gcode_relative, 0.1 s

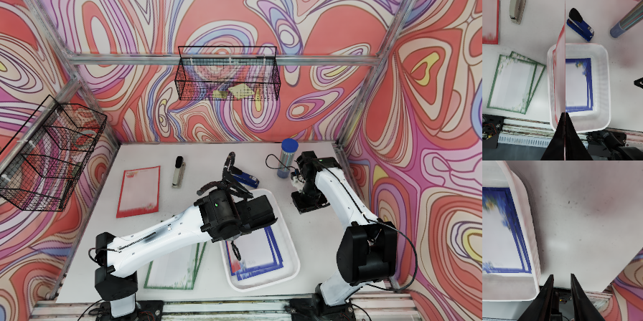R 288 -273 134, -1 -2 -100, 26 -97 1, 26. L 191 -20 247, 45 1 -89, 19 -98 9, 1. Camera -99 -41 883, 64 -1 -77, -1 -100 0

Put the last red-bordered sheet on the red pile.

T1 G91 G1 X-8.6 Y28.8 Z-0.8 A-0.6 B-1.9 C0.2 S46.4
T2 G91 G1 X16.2 Y26.2 Z-1.9 A1.7 B1.1 C0.3 S0.0
